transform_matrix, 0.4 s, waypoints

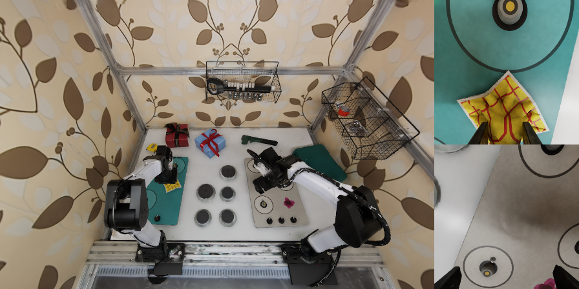R 269 -162 104, 18 9 -98, 46 -89 0, 93. L 316 308 61, 20 1 -98, 4 -100 0, 33. Camera -117 54 888, 63 1 -78, 1 -100 -1
right matrix: 0.868 0.465 0.176 0.269 0.456 -0.885 0.087 -0.162 0.196 0.005 -0.981 0.104; gripper: 0.093
left matrix: 0.979 0.036 0.199 0.316 0.035 -0.999 0.011 0.308 0.200 -0.004 -0.980 0.061; gripper: 0.033

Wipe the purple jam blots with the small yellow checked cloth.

right matrix: 0.867 0.465 0.176 0.269 0.457 -0.885 0.087 -0.161 0.196 0.005 -0.981 0.104
left matrix: 0.986 -0.007 0.167 0.311 -0.007 -1.000 -0.002 0.311 0.167 0.001 -0.986 0.066; gripper: 0.000
